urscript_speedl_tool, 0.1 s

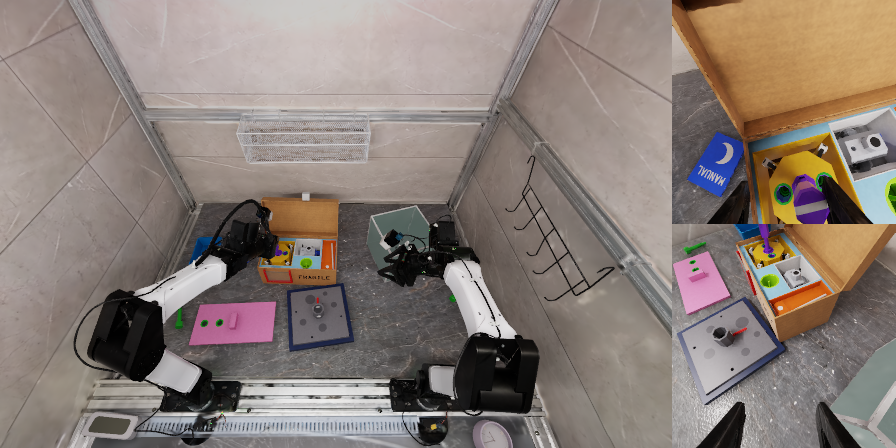R 150 691 426, -72 61 32, 45 6 89, 49. L -212 728 549, 20 63 75, 96 2 -27, 49. Camera 905, 1 76 65, 100 -1 0

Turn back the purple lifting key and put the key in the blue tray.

speedl(in_tool([-0.071, -0.011, -0.066, -0.37, -0.05, 0.13]), a=5) # right
rq_move(121) # right
speedl(in_tool([0.004, -0.004, -0.004, -0.67, -0.11, 0.58]), a=5) # left
rq_move(135) # left
